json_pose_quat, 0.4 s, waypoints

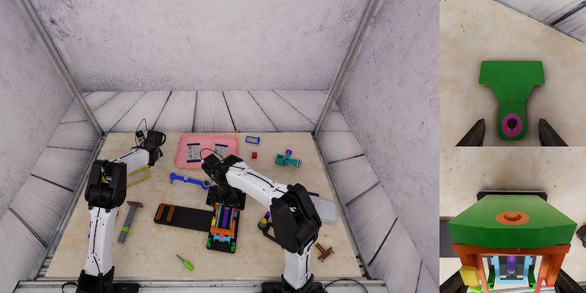R 269 -90 100, 0 -1 -100, -17 -99 1, 82. L 584 282 30, 60 39 -69, 56 -83 2, 54. Camera -133 -67 892, 66 0 -75, 0 -100 0
{"right": {"position": [0.269, -0.090, 0.100], "rotation": [0.005, 0.996, -0.085, 0.001], "gripper": 0.082}, "left": {"position": [0.584, 0.282, 0.030], "rotation": [0.108, -0.879, -0.272, -0.377], "gripper": 0.054}}

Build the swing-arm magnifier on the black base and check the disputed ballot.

{"right": {"position": [0.270, -0.089, 0.100], "rotation": [0.005, 0.996, -0.085, 0.002], "gripper": 0.079}, "left": {"position": [0.586, 0.283, 0.013], "rotation": [0.111, -0.882, -0.268, -0.370]}}
